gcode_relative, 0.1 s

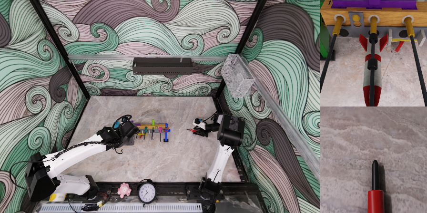R 388 -317 15, 20 73 -65, 97 -26 1, 37. L 249 126 169, 53 0 -85, 1 -100 1, 37. Camera -134 -53 896, 65 -1 -76, 0 -100 1

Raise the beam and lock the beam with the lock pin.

T1 G91 G1 X0.0 Y0.0 Z0.0 A0.0 B0.0 C0.0 S37.8
T2 G91 G1 X0.0 Y0.0 Z0.0 A0.0 B0.0 C0.0 S37.0
